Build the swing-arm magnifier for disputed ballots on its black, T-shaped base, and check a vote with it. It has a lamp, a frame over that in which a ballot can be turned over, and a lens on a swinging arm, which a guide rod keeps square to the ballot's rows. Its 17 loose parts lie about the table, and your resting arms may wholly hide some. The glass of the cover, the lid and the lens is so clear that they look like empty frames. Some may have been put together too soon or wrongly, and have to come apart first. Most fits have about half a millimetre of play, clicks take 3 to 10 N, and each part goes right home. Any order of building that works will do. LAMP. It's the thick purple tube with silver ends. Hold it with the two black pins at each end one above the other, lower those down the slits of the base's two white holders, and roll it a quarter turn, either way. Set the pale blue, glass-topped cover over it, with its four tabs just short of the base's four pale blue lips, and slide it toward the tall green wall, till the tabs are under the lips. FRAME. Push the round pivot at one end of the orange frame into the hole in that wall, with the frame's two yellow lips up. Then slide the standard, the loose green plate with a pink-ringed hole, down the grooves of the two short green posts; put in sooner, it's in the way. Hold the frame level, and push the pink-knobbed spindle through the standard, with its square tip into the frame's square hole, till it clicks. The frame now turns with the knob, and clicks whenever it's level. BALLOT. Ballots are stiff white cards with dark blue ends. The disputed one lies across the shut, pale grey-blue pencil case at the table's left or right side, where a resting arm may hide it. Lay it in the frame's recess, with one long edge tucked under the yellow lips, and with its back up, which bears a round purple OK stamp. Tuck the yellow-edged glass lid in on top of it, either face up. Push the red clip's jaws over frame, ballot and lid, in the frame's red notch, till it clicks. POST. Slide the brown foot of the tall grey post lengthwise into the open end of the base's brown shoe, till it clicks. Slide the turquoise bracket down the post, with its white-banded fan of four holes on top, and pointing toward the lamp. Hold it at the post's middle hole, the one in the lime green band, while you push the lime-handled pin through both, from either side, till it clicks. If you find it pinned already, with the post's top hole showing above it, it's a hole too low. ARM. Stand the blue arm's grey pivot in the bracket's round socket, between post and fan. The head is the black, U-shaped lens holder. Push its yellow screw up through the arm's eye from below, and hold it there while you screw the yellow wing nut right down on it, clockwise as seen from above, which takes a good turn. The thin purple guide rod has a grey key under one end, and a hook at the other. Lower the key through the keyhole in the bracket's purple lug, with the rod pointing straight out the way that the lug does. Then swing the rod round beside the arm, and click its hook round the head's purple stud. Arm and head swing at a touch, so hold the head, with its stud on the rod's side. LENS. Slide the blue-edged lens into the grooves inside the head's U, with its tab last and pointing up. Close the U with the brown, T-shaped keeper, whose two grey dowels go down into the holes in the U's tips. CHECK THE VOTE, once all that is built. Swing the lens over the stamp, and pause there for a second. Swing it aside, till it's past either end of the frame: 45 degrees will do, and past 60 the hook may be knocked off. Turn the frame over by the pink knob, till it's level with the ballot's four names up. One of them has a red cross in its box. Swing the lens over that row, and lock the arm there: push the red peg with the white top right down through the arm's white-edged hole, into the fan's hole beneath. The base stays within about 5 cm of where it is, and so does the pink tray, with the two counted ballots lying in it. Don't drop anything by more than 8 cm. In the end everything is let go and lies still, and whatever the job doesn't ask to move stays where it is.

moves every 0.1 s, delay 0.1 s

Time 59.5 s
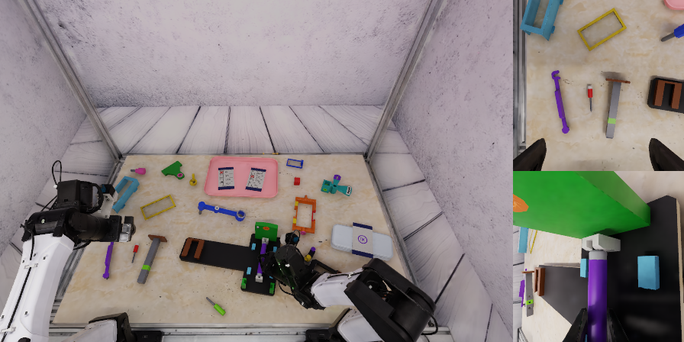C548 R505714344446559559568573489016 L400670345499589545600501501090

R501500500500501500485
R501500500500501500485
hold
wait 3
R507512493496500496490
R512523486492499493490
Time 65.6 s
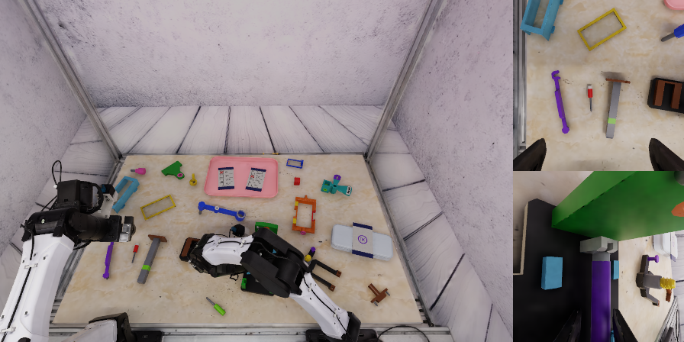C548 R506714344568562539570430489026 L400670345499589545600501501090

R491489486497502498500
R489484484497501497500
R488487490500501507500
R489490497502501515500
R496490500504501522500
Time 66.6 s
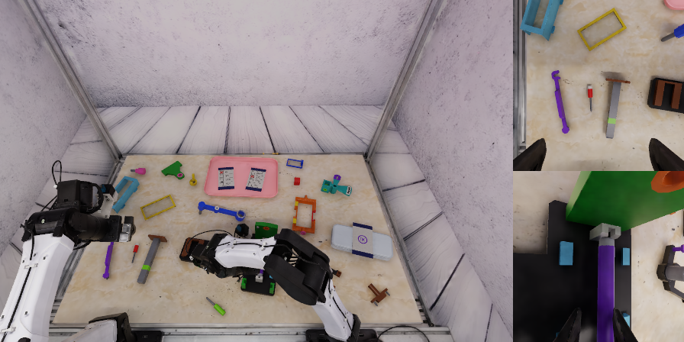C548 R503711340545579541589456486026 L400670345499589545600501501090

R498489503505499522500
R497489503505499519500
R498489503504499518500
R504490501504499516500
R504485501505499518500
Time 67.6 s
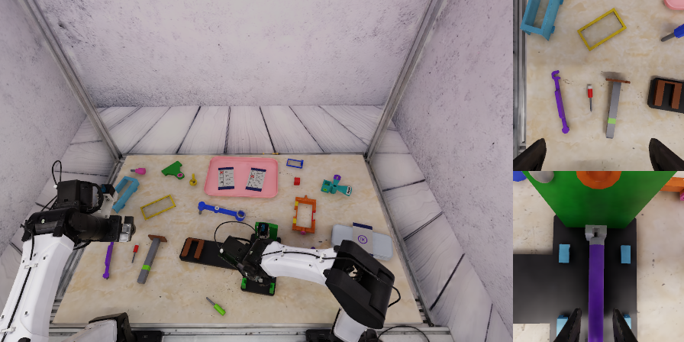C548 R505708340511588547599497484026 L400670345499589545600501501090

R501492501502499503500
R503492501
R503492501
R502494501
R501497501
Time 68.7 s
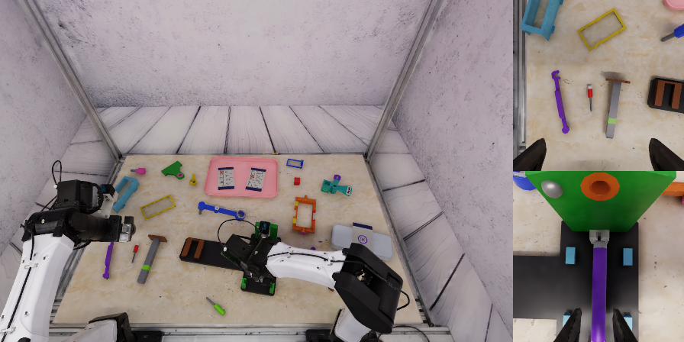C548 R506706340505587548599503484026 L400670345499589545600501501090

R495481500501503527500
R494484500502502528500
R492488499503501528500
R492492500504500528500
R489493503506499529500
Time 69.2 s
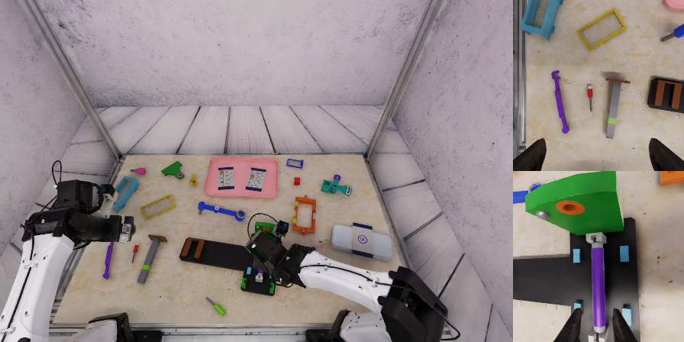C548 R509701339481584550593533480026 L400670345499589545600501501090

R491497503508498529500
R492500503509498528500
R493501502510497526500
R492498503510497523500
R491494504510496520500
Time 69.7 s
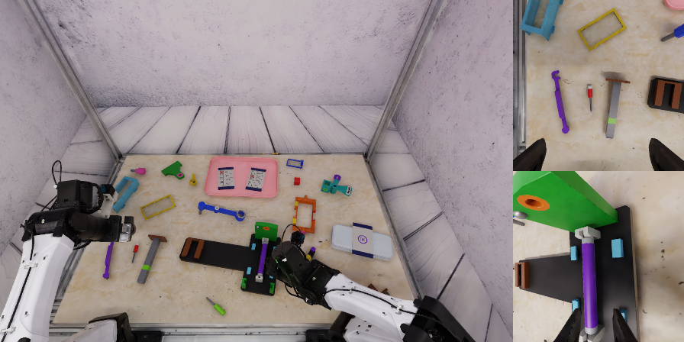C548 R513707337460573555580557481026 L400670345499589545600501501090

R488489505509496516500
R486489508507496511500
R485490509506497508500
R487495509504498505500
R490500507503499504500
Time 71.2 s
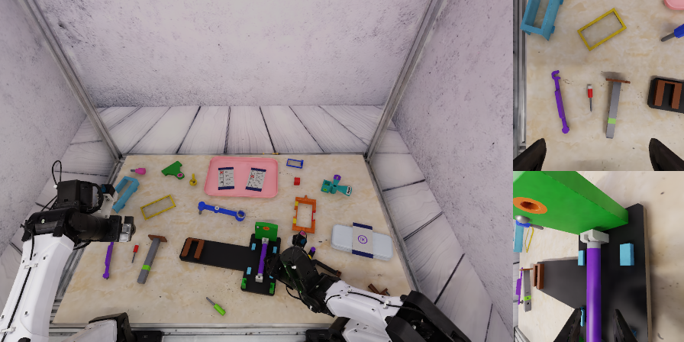C548 R511710339450563559571569487026 L400670345499589545600501501090

R498498501
R498499500
hold
hold
R494502505501499503500
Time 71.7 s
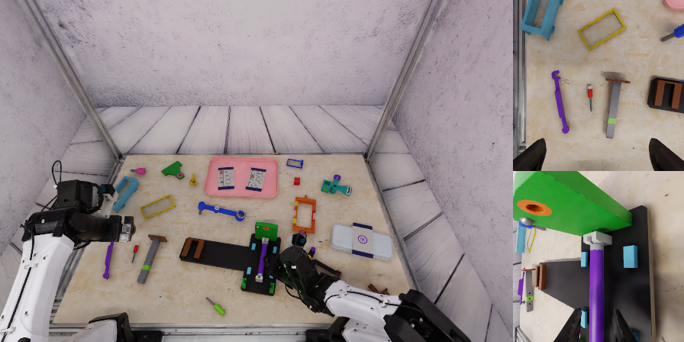C548 R510709340449562560570570487026 L400670345499589545600501501090

R489503509502499505500
R487504511502499506500
R487499511503499507500
R489496511503500506500
R492497510502500504500
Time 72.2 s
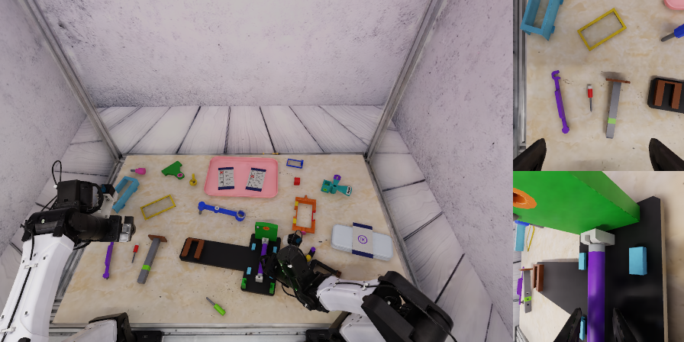C548 R507713342447561559569571489026 L400670345499589545600501501090

R495497509501501503500
R496499508
R497499508501501502500
R497501507500501501500
R498500506
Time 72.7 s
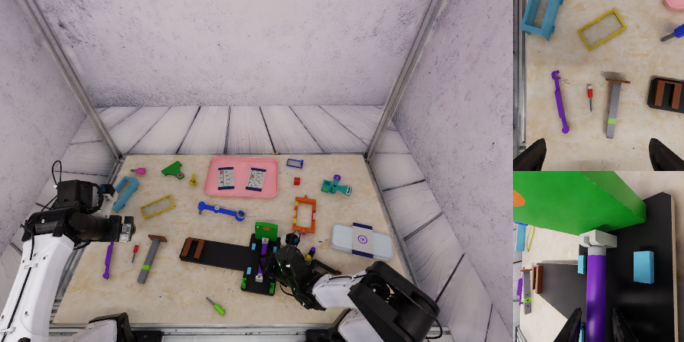C548 R506714343446560559568572489026 L400670345499589545600501501090

R499500505
R500500504
R500500503
R500500503
R501500503
R501500502
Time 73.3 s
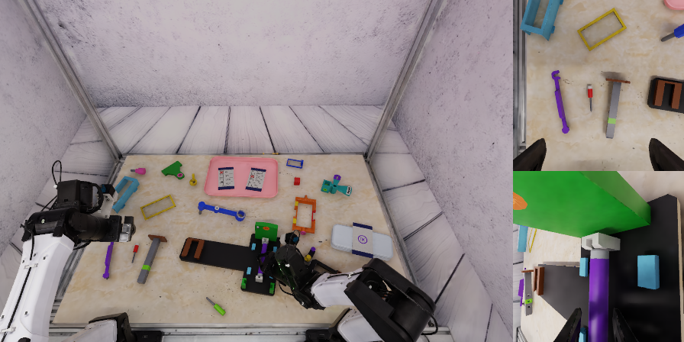C548 R505714344445559559568573489026 L400670345499589545600501501090

hold
hold
hold
hold
hold
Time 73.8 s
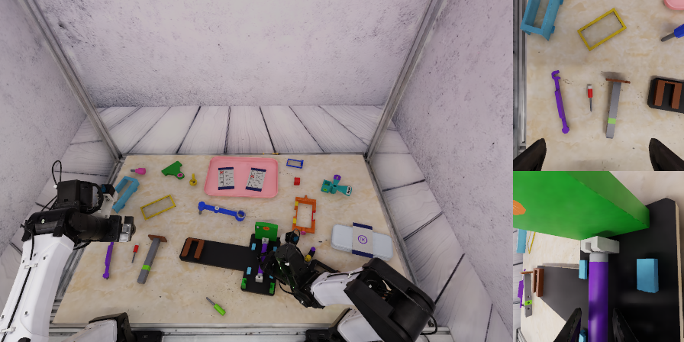C548 R505714344446560559568572489026 L400670345499589545600501501090

R500500500500500500474
R500500500500500500474
R500499500500500500485
R500499500501500500485
R500499500501500500485
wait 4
R504505496498500493490
R508510493497500487490
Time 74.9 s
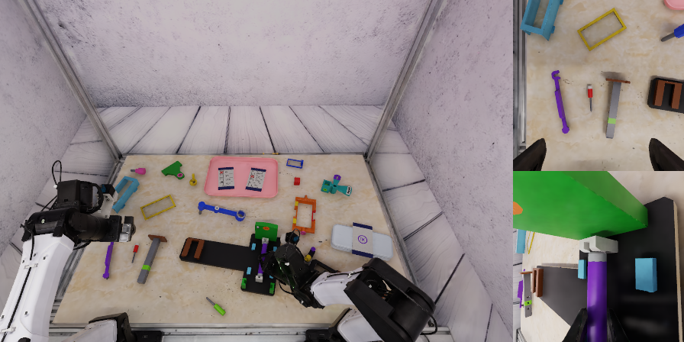C548 R505715344446560559568572488016 L400670345499589545600501501090

R511512492496500484490
R512512492495500478490
R512513492493500473490
R513512493493500469490
R513511493493500468490
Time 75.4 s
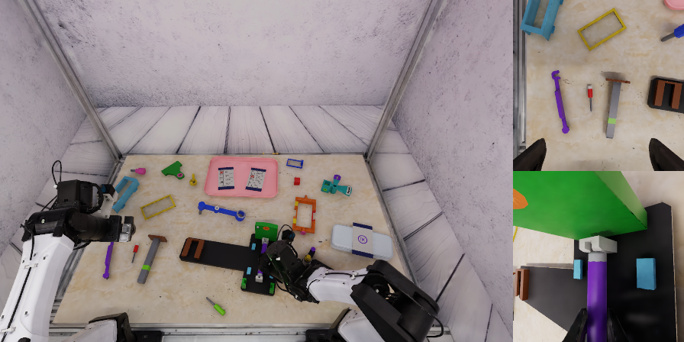C548 R505714344457570557579560486016 L400670345499589545600501501090

R515512493493500469490
R515511493493500470490
R513508493494500471490
R511507494495500473490
R510505495495500474490
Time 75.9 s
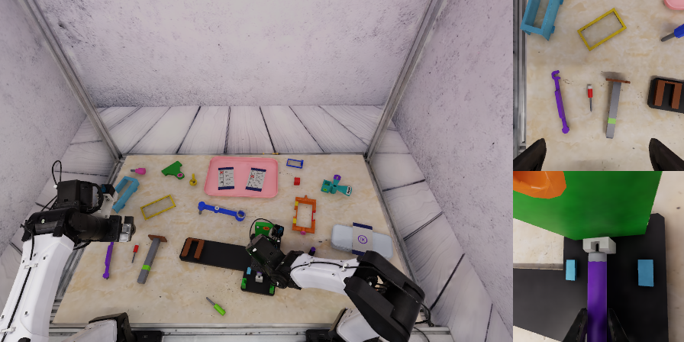C548 R505714344480583553593533484016 L400670345499589545600501501090

R508504495495500475490
R506503497495500477490
R503502499496500480490
R502502499497500485490
R502502499498501491490
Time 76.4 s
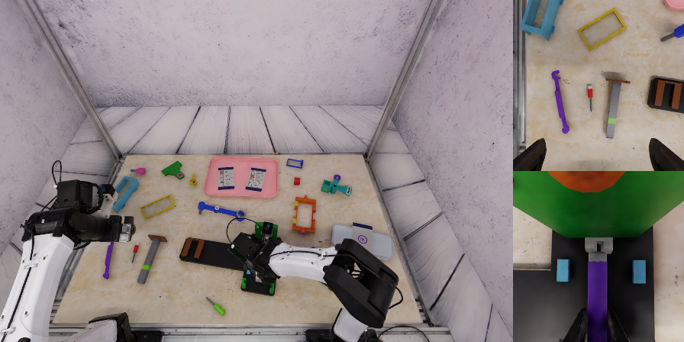C548 R506714344503588548599506484016 L400670345499589545600501501090

R502502499499501495490
R501502499500501497490
R501502499
R501502499
R501502499
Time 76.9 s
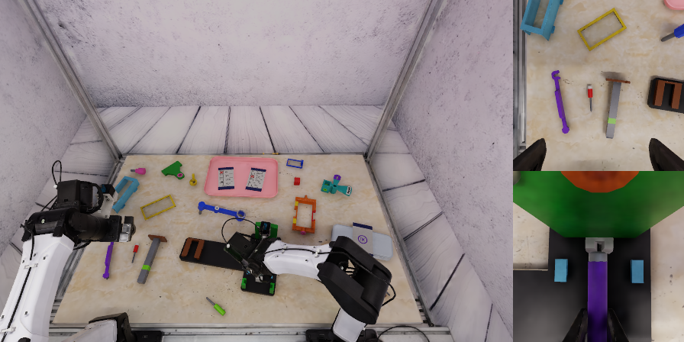C548 R506714344507588547599501484016 L400670345499589545600501501090

R501502499
hold
hold
hold
hold
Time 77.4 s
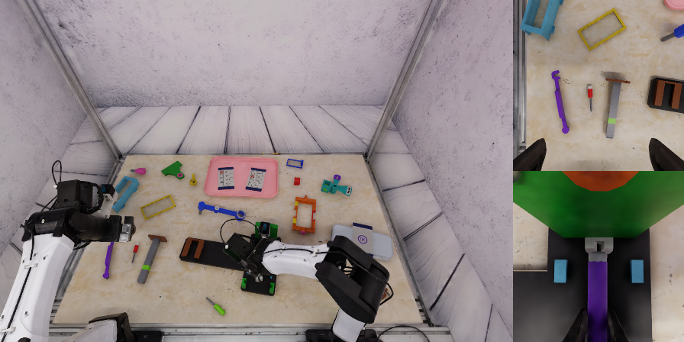C548 R506714344508587548599500483016 L400670345499589545600501501090

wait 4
R502504496498499499490
R502507493496499499490
R507507493495500491490
R512507492494500483490
R512507492494500484490
R513507492494500483490
R512507492494500482490
R512507493493500478490
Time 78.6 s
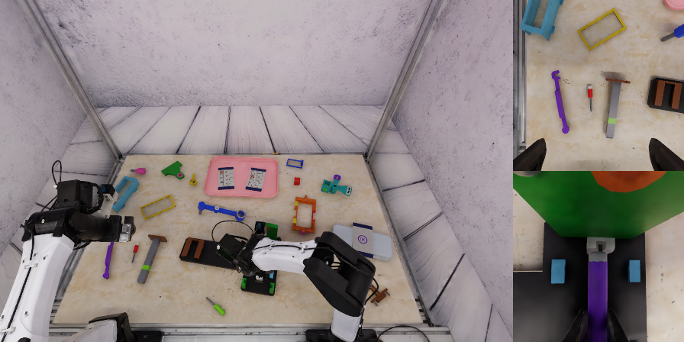C548 R506714344520587546598486483016 L400670345499589545600501501090

R512506493493500477490
R511506493493500477490
R511505494493501477490
R510505494494501477490
R510505494494501477490
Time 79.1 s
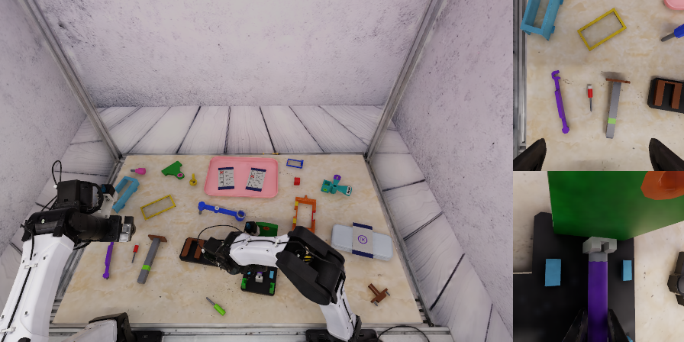C548 R506714344543580542590460485016 L400670345499589545600501501090

R509504495494501478490
R509504495494501478490
R507504496495501479490
R506503497495501479490
R504503498497501487490
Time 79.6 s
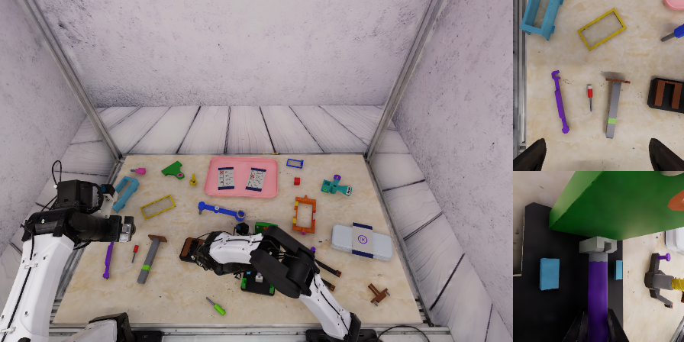C548 R506714344563567539576436487016 L400670345499589545600501501090

R501502499498501494490
R502502499
R502501500499500498490
R502501500
R502501500
R502501500
R502501499
R502501500
R502501500
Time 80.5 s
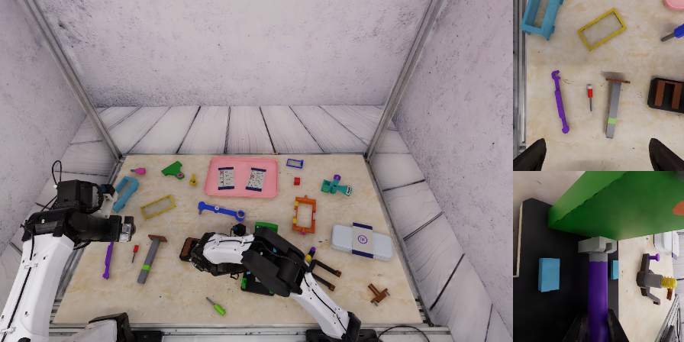C548 R506714344568563538571430488016 L400670345499589545600501501090

R502501499
R502501499
R502501500
R502501500
R502501499
R501501499
R501501499
R502501499500500499514
R502501499500500499510
R502501499500500499508
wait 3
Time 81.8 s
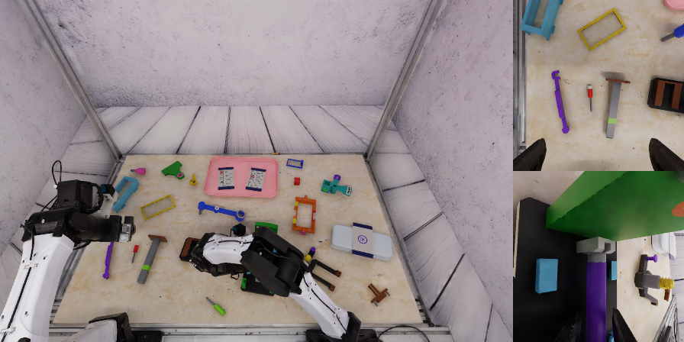C548 R507714344569561538569429489025 L400670345499589545600501501090

R496503503501501510500
R493505505502502517500
R490505505502501519500
R487504505503502525500
R487503506504502530500
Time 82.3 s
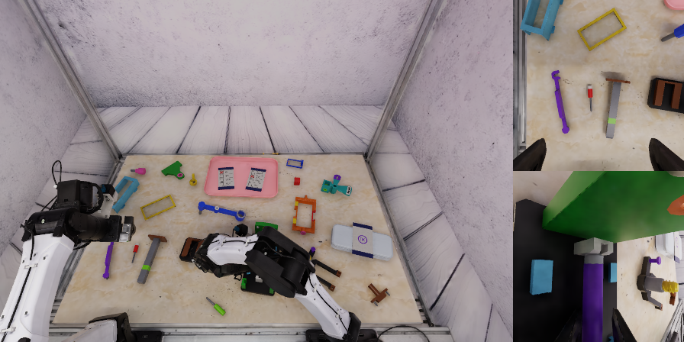C548 R508714344565564541573433489025 L400670345499589545600501501090

R486502506505502534500
R484501506505501536500
R485500505505500534500
R485499504504500532500
R486498504504500530500
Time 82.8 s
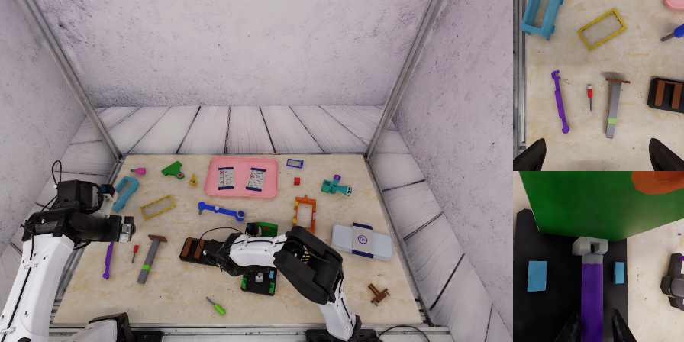C548 R509715344542580544591461484025 L400670345499589545600501501090

R489497503504500529500
R490495503504499528500
R491494502504499526500
R492493502503499518500
R493491503502499511500
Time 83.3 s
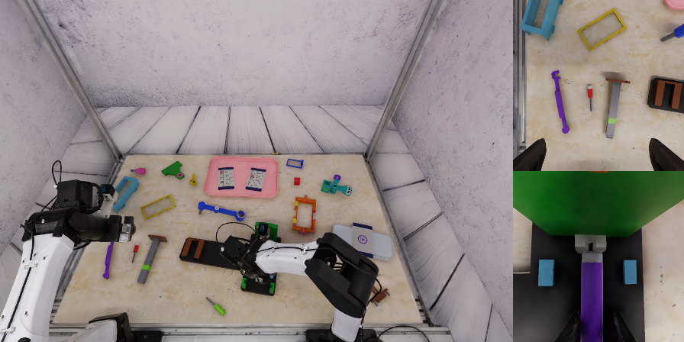C548 R508717344516587547598492483025 L400670345499589545600501501090

R494491503501499506500
R494491503501499505500
R495491502501499505500
R495491502501499505500
R496491502501499504500
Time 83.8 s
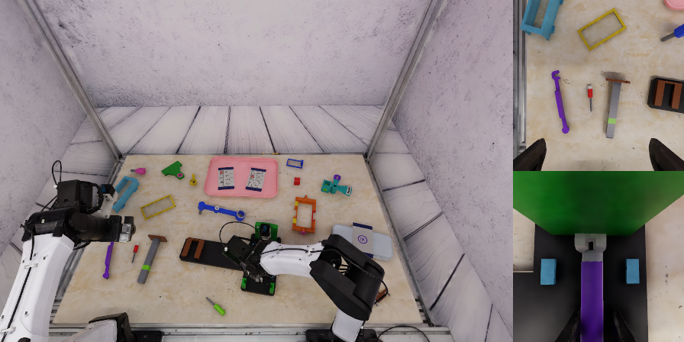C548 R507717343512587547598496483025 L400670345499589545600501501090

R496491504502499503500
R498492505503500502500
R499494504
R499496503
R500498503
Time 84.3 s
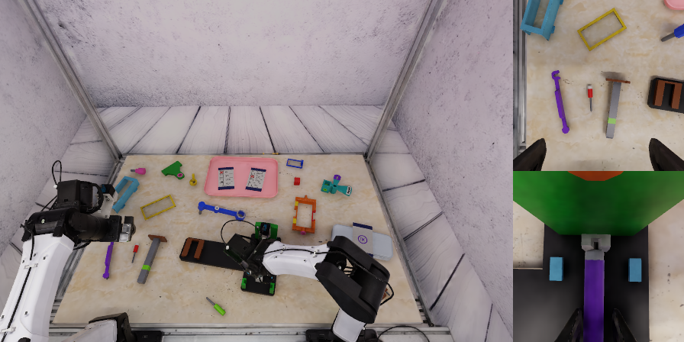C548 R506715344508588547599499484025 L400670345499589545600501501090

R500498502
R500498502
R501499502
R500499502
hold
hold
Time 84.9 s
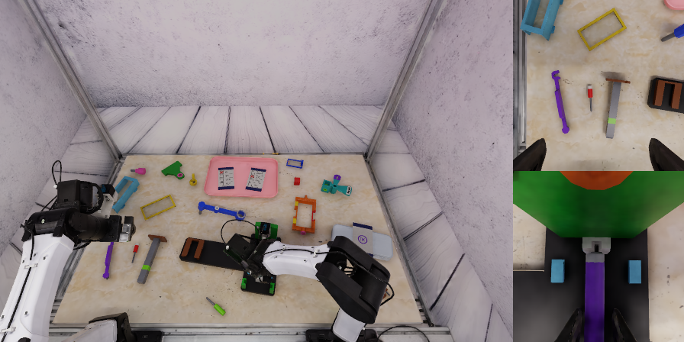C548 R506715344509587548599499484025 L400670345499589545600501501090

hold
hold
R499500500500500500475
R499500500500500500475
R500500500500500499485
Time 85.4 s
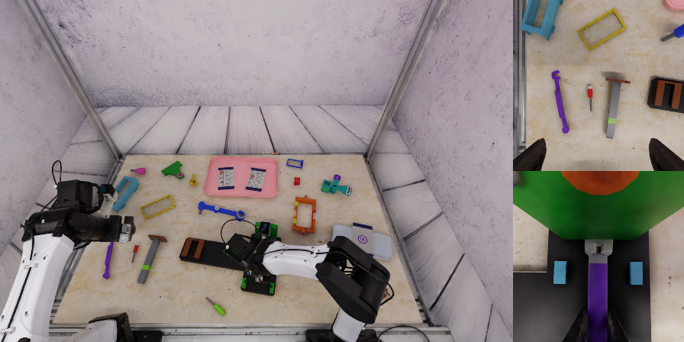C548 R506714344508587549599500484016 L400670345499589545600501501090

R501500499499500499485
R501500499499500499485
hold
hold
hold
hold
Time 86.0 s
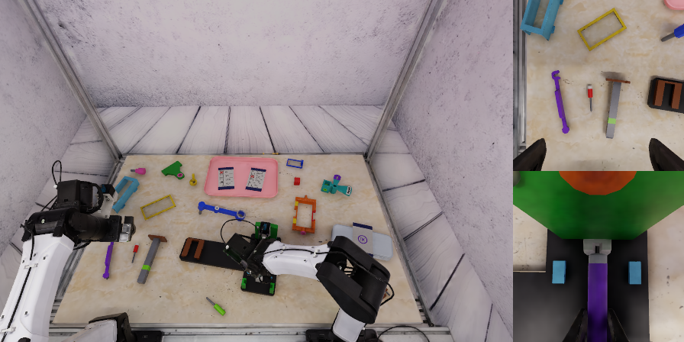C548 R506714344509587549599499484016 L400670345499589545600501501090

hold
R503501498499500492490
R507501495498500484490
R508501496498500484490
R509500496498501481490
R509500496498501478490
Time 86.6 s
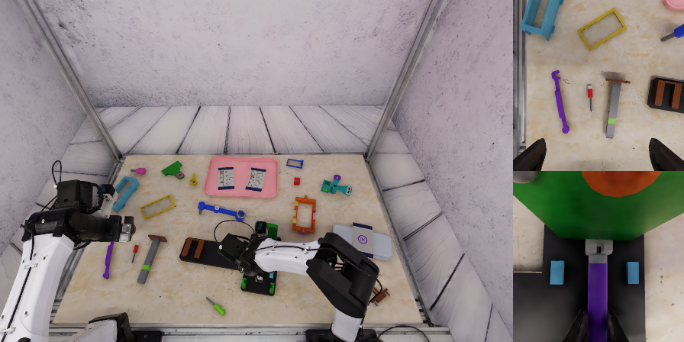C548 R506714344518586547598489484016 L400670345499589545600501501090

R508499496497500475490
R508498496497500475490
R508497496497500476490
R508497497497500476490
R506497497498500477490
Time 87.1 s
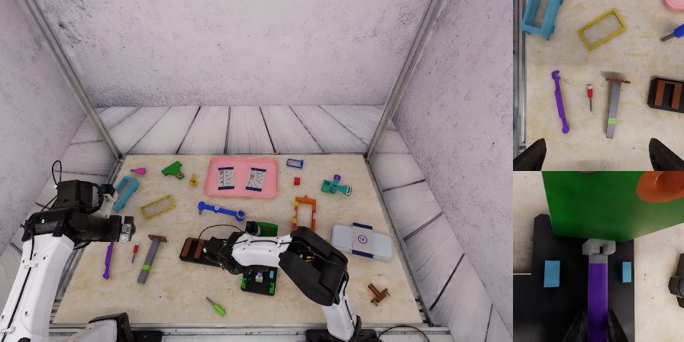C548 R506714344541581543591462485016 L400670345499589545600501501090

R504497498498500478490
R502497499499500479490
R500498499499499479490
R500499500499500481490
R500499500499500482490
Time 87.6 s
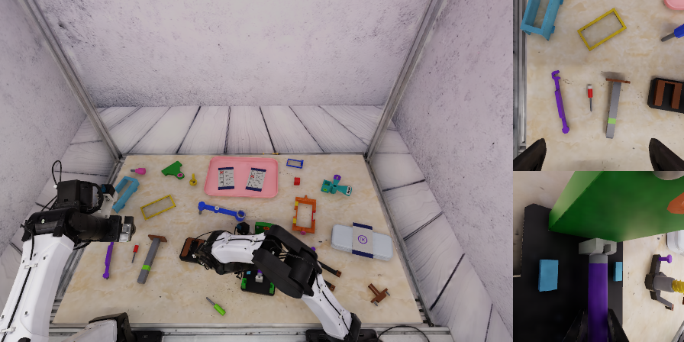C548 R507714344562569539577437488016 L400670345499589545600501501090

R500500500500500488490
R500500500501500494490
hold
hold
hold
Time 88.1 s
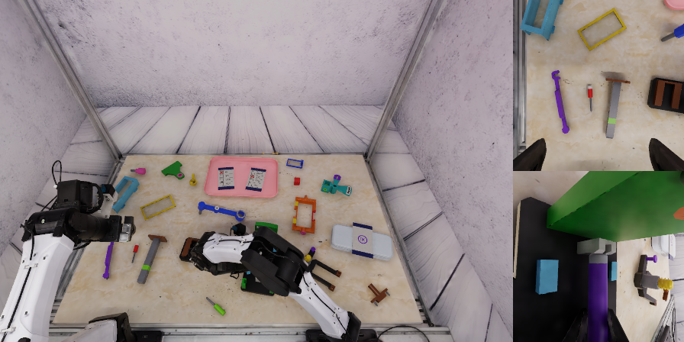C548 R507714344569562537569429490016 L400670345499589545600501501090

R499500500502500499514
R499500500502500499511
R500500500502500499509
R503502497
R505504496498500497500
R505504496497500497500
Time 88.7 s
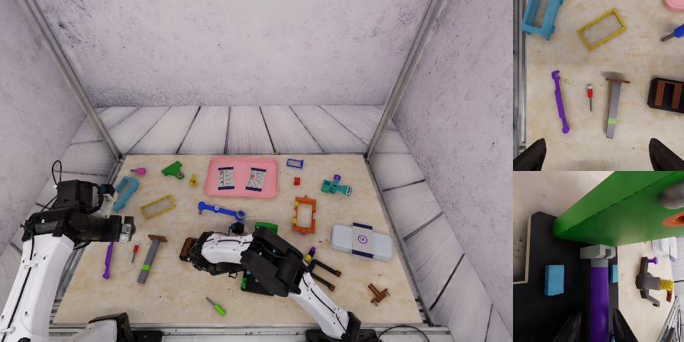C548 R505713345568561540570430487026 L400670345499589545600501501090

R499501495498500506500
R492498494499500515500
R489495494501500524500
R485492495502501531500
R486489497503501534500
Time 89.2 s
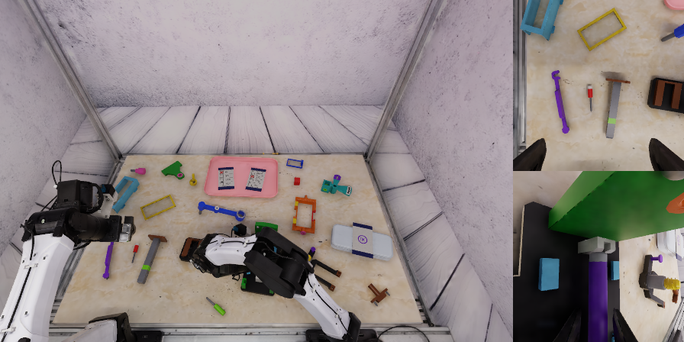C548 R506714344563566541575436487026 L400670345499589545600501501090

R486488501504501535500
R488489501504500534500
R489490501504500533500
R490491502504499530500
R491491502503499528500
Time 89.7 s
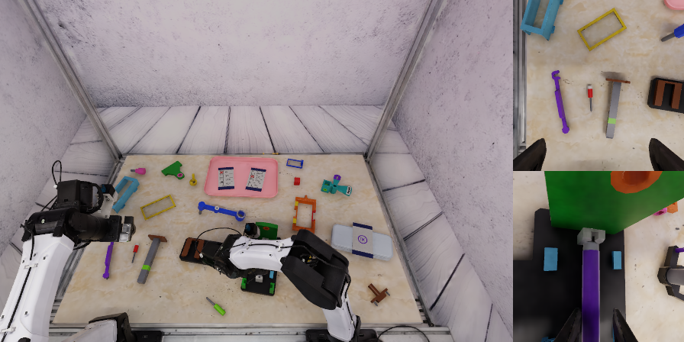C548 R506711341538581544592466483026 L400670345499589545600501501090

R491492503503499524500
R491492503503499523500
R490490503504499523500
R491490503504499521500
R489490505503499517500
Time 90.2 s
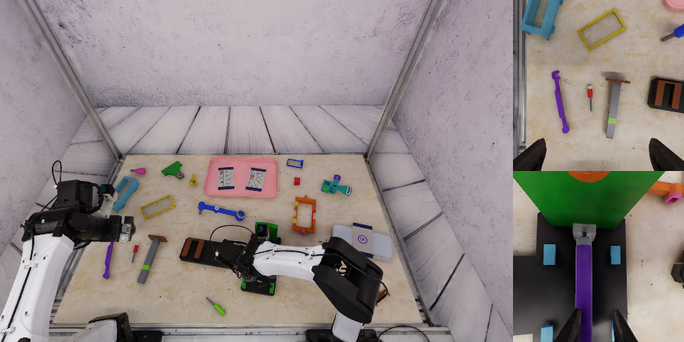C548 R508710339520586547598487482026 L400670345499589545600501501090

R487491507502498513500
R488493506501498509500
R491493505501498508500
R492493505501499507500
R494493504501499506500
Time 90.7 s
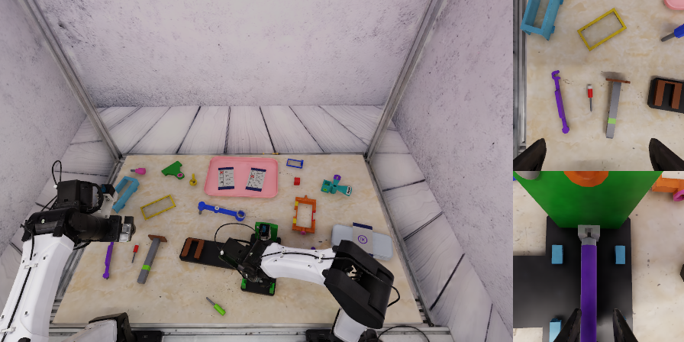C548 R507709339513587548598495483026 L400670345499589545600501501090

R495495503501499504500
R497497501
hold
hold
hold
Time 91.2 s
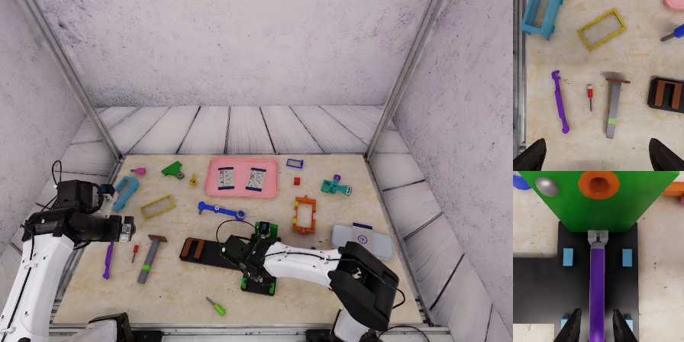C548 R505707340508587549599499484026 L400670346499589545600501501090

hold
R505491496498500498500 L496502514502502500500
R510482492496499497500 L492503528503505500500
R520478495493495498500 L486507540504507500494
R527478500490492499500 L483507546505508500494
R530483503489491499500 L485503544506509500500
R532487500489488498500 L484503544507509500500
R532489496489486498500 L482505543507509500500
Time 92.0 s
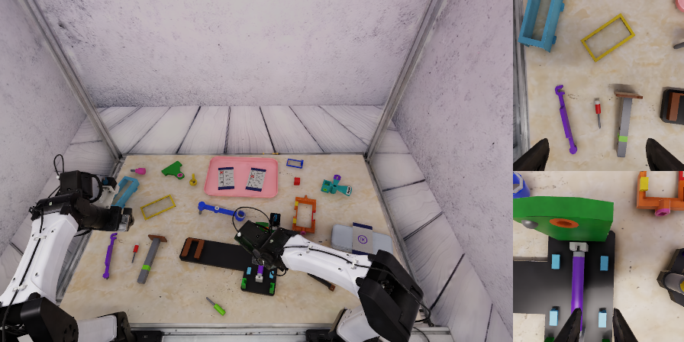C548 R514699342505590543599500487026 L394676357501590543600500496084

R534488495489486500500 L479509543506509500500
R535487495491485501500 L478511543506509500500
R534488495492484502500 L478511543506509500500
R533489494493483502500 L478510541506509500500
R531488495495483503500 L478511541505508500500
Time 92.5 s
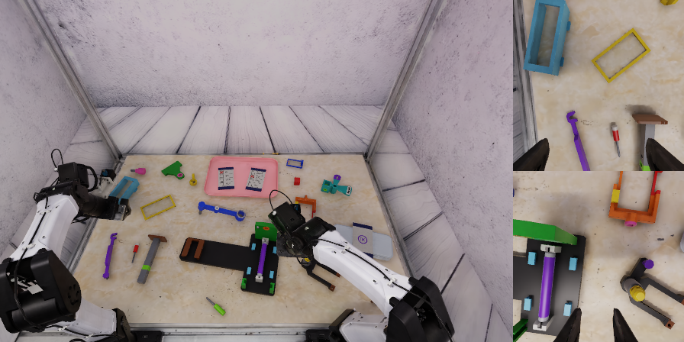C548 R530692344499593537600502497026 L385683371504589544599500489084

R530488496498482504500 L477511541505508500500
R528488497499482504500 L478513540505508499500
R528485499503482503500 L478513538505508499500
R527483502505483503500 L479514537504508499500
R527479505508484503500 L479514537504508499500
